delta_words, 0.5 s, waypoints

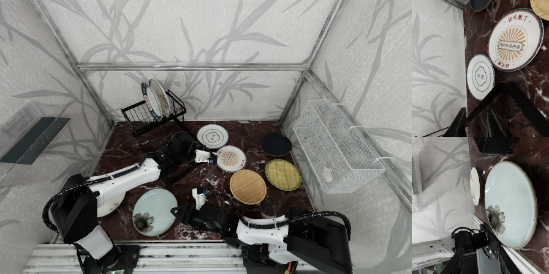R -115 678 178, -90 33 30, 32 94 -8, 39. L -12 608 433, 55 54 64, -7 79 -61, 23. Camera 795, 0 77 64, 100 0 0

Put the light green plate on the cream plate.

R right 14 down 48 near 9 tipnear 4 ccw 1 tipright 9 L right 5 down 2 near 1 tipnear 1 cw 1 tipleft 1 open 1
